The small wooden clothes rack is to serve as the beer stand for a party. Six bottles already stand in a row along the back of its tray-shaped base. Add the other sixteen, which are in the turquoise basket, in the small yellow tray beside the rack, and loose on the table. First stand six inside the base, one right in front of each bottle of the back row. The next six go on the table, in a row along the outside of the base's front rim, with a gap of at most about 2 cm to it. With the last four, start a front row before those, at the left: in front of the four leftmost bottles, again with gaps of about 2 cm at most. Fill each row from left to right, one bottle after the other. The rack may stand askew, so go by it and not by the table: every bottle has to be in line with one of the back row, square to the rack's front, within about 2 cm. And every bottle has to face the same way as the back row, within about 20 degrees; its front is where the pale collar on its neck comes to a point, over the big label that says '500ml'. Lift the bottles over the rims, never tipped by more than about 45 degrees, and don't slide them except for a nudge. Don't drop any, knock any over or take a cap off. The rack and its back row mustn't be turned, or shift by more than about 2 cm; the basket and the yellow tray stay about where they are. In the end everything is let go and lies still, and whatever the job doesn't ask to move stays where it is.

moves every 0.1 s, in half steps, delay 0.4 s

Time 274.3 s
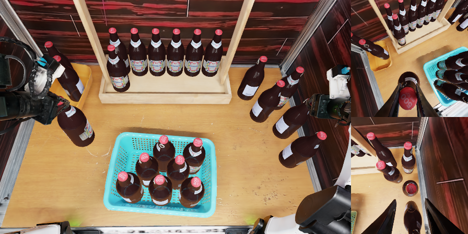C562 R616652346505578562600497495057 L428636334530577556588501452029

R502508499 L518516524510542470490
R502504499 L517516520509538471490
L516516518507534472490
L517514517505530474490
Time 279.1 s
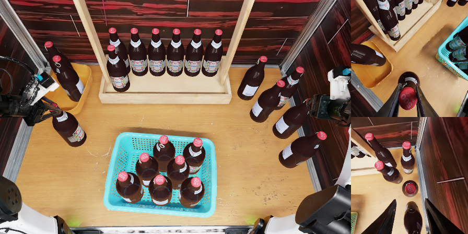C562 R617653346505578563600499493057 L411663344550577541565498424029

L502508489
L502510489
L500510490
L500510490
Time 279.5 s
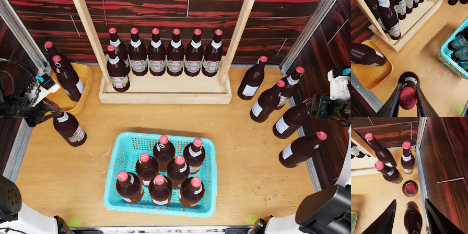C562 R617653346505578563600499493057 L411665345550576541565499424029

L500510490
L499510488
L499510488
L499510488
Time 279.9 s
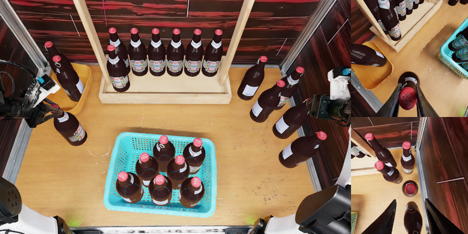C562 R617653346505578563600499493057 L411665345550576542565500424029

L500510490
L498510491
L498510494
L496510495
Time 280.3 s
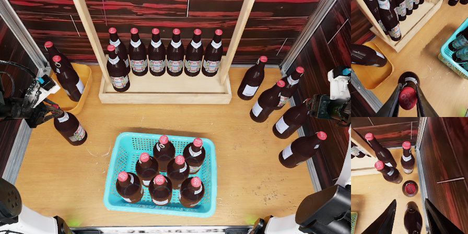C562 R617653346505578563600499493057 L411665344550575543565501424029

L496510495
L498510497
L498510497496498501528
L498510497496498501528
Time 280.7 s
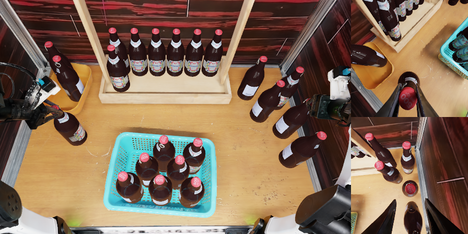C562 R617653346505578563600499493057 L412665344549575544565502424029

L496510495496498501524
L496518491491498502500
L496524491488498501500
L494522492488498501500
L490506490490498500500
L485492486492496499500
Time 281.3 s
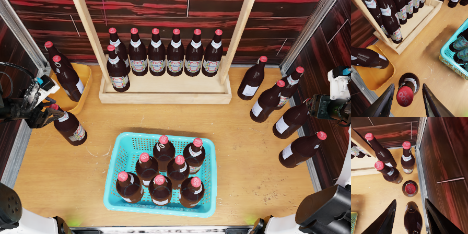C562 R617653346505578563600499493057 L412663344550573546564505424055

L478470484494496499500
L474450485
L475442483
L479446478
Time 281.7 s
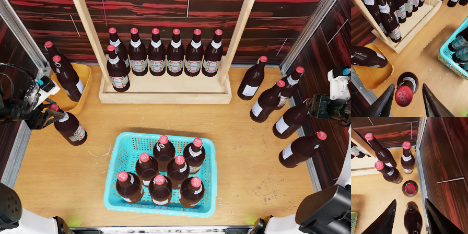C562 R617653346505578563600499493057 L412664343550574545565502424055

L489466481494496495500
L495480484494490492500
L501492492498478491500
L502492496503468490500
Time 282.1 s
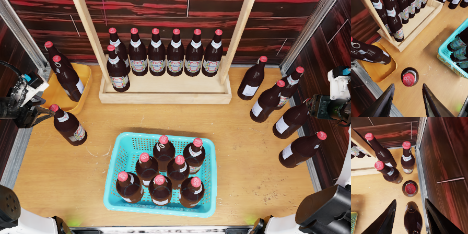C562 R617653346505578563600499493057 L407656341547574547567504426055

L503486500507456490500
L499478508512450493500
L497478517514444495500
L494482522514440495500
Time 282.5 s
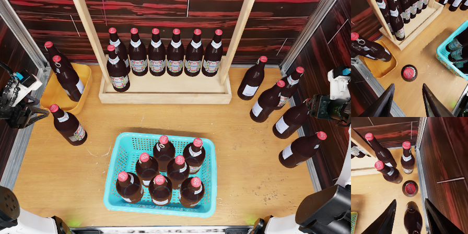C562 R617653346505578563600499493057 L405653339547575547569502428055

L493484525515438497500
L490484527516436498500
L486482528519434499500
L484478529520434500500
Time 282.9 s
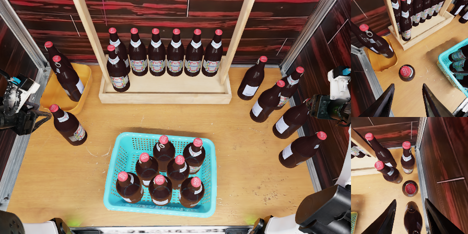C562 R617653346505578563600499493057 L407653336538571559585499447055

L481478529520432500500
L481476529521432502500
L482474526523430501500
L479474523524428502500
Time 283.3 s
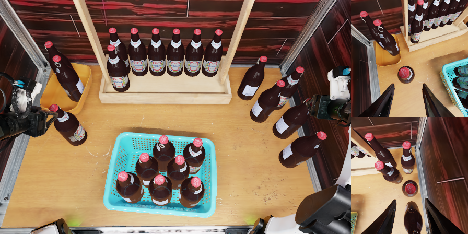C562 R617653346505578563600499493057 L409654337522569569595499470055

L477472519525426504500
L474472519525426504500
L473472517526426505500
L472472513526424505500
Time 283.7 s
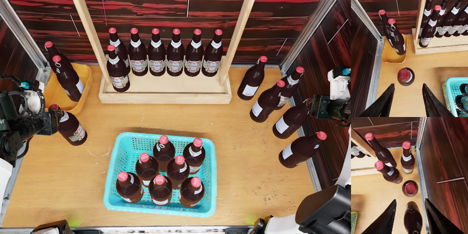C562 R617653346505578563600499493057 L411655338503566575600500495055

L474474512525424507500
L476480511525424507500
L474480509523424508500
L476470505526424508500
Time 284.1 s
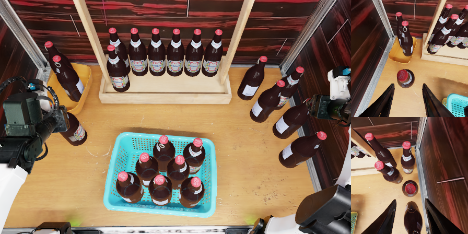C562 R617653346505578563600499493057 L413655339482562576598502522055

L478462504527424510500
L482464499527424513500
L481472494523428515500
L482476489519432516500
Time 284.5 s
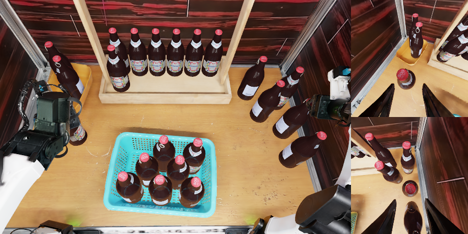C562 R617653346505578563600499493057 L413657341459558570587504549055

L482478486519440516500
L484476485517446517500
L484478482515458517500
L485476483512464516500
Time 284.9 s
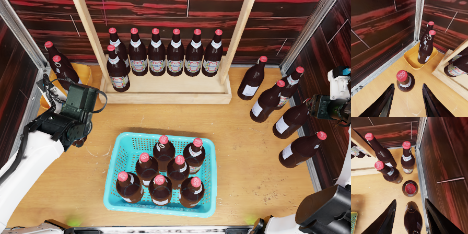C562 R617653346505578563600499493057 L414656342437553557569503572055

L487476485511474514500
L490476490509480516500
L491478492506488515500
L495478496506492515500
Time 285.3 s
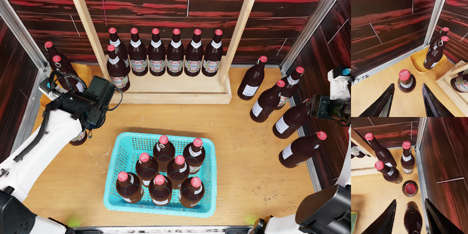C562 R617653346505578563600499493057 L414656342425549543550501586055

L494478499505496514500
L497478502505498514500
L495482504504498512500
L497488502503500510500
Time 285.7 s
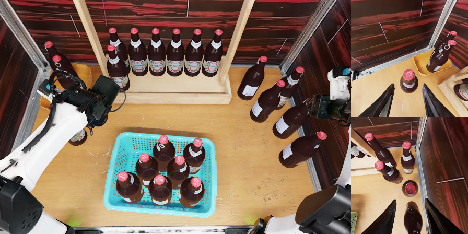C562 R617653346505578563600499493057 L413656340420548537542500591055

L497494502502500506500
hold
hold
hold
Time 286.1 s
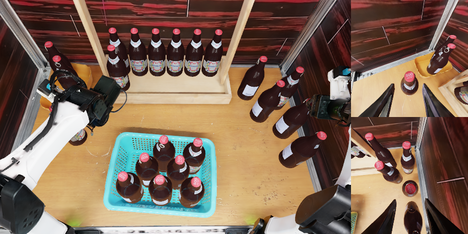C562 R617653346505578563600499493057 L412654340418545537541500591055

hold
hold
L494510505
L486514508
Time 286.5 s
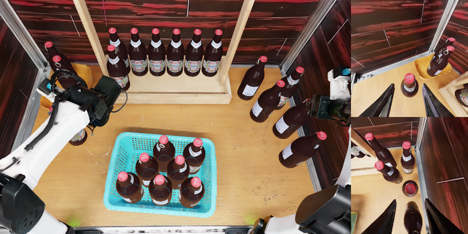C562 R617653346505578563600499493057 L412653341417542537541500591055

L477526512
L472532513
L468532514
L472528516
L475520516506502495500
L479516515509502496500
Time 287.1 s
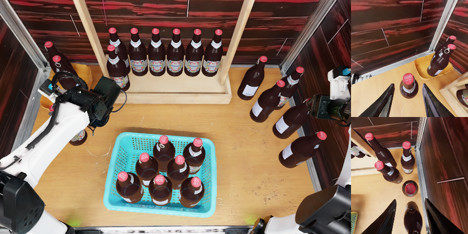C562 R617653346505578563600499493057 L411655342417542537541501591055

L485510513508502494493
L490506510506502495493
L493498508506502495482
L495496504504502495486
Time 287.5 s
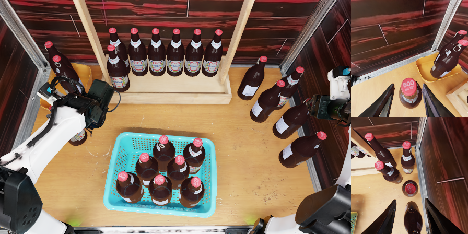C562 R617653346505578563600499493057 L406662343416541535540504591055

L497494500504502495492
L496494498504500495500
L496494498504500495500
L495494496
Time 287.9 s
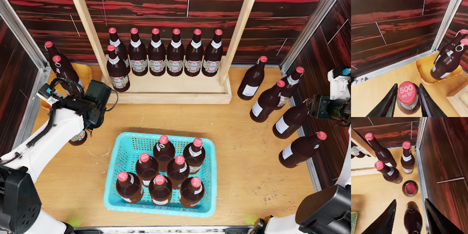C562 R617653346505578563600499493057 L405664345416540536541503591042

L498494497502500496486
L500498497502502496486
L502502499500502497492
L502502499500500497492
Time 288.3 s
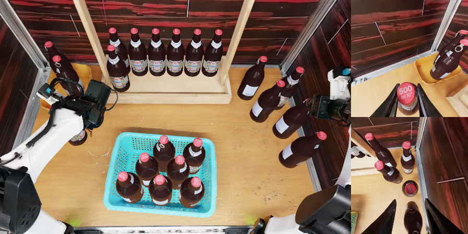C562 R617653346505578563600499493057 L404664345416540537541502591035

L500502500499500498492
L498488501504498502472
L496474505511498504490
L496474505511498504490
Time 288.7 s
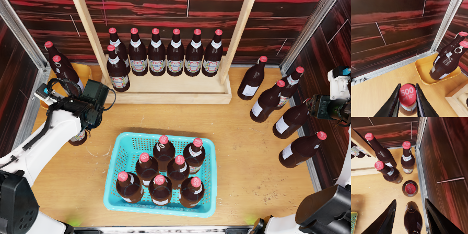C562 R617653346505578563600499493057 L404663345417541537541500591029

L495474504508498504490
L495474504508496504490
L495474504510496503490
L495474504510496503490
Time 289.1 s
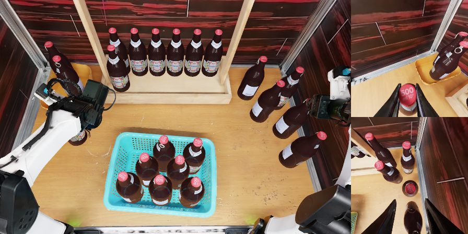C562 R617653346505578563600499493057 L404663345417541538541500591029

L495474504511498504490
L495474504511498504490
L497476502508498504490
L497476502508498504490
L497476502508498504490
L497476502508498504490
L497476502508498504490
L502464506507504502490
L508450507504508499490
L513444510502512499490
L518446511500512500490
L514462509498510501490
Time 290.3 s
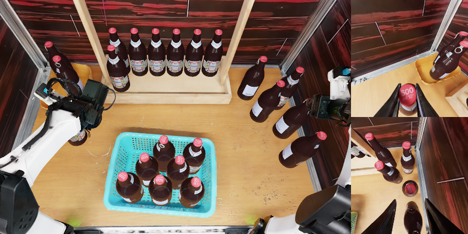C562 R617653346505578563600499493057 L404663345417541537541501591029

L508480504497506502490
L507492502
L507494502
L508490504
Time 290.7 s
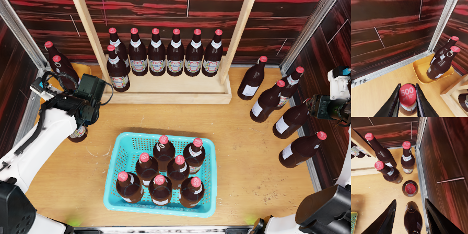C562 R617653346505578563600499493057 L405657346419543541545499589029

L506490505
L506490505506502501490
L502490506
L501492504
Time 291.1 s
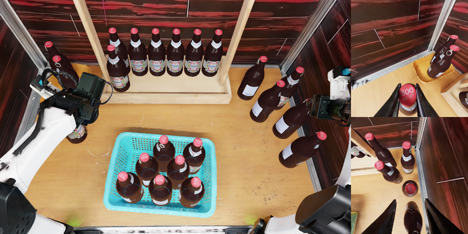C562 R617653346505578563600499493057 L405656346420544540546502589029

L500492503
L498492501
L498494501
L497494500
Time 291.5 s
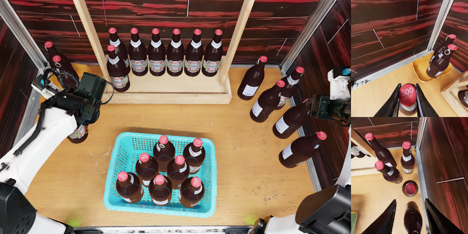C562 R617653346505578563600499493057 L406656346420544542547502588029

L497496500
hold
hold
L505488504500500503490
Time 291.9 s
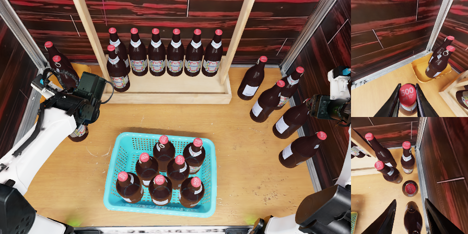C562 R617653346505578563600499493057 L406656346420543542547500588029

L512478509500504503490
L530464520501508502490
L543460531500512503490
L561456542498516504490
L573464555495518504490
L575478561491518504490
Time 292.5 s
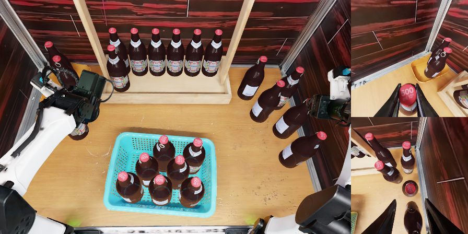C562 R617653346505578563600499493057 L407654347421543543548499588029

L572490561489518506490
L556502548488514504490
L553502548490514503490
L556500553490516503490
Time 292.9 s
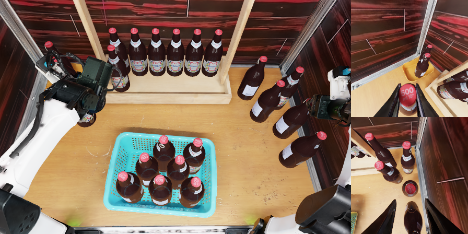C562 R617653346505578563600499493057 L417640354426541554556493582029

L551504549491514502490
L562502554493518498490
L567502557493520498490
L557510550492518496490
